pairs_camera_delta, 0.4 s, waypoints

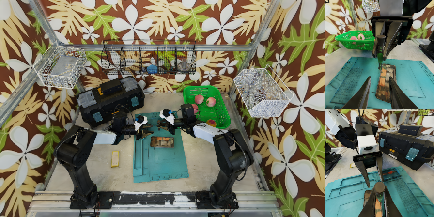R -19 92 864, -93 9 36, 16 -77 62, 12. L -67 121 890, 96 2 29, 18 76 -62, 39. Camera 886, 0 -63 -78

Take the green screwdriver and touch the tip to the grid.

R: position x=+0 y=+0 z=+0 rotation rx=+0.1 ry=+0.1 rz=+0.0 grip=-12 | L: position x=+33 y=+0 z=+13 rotation rx=-0.7 ry=-0.9 rz=-0.4 grip=-1
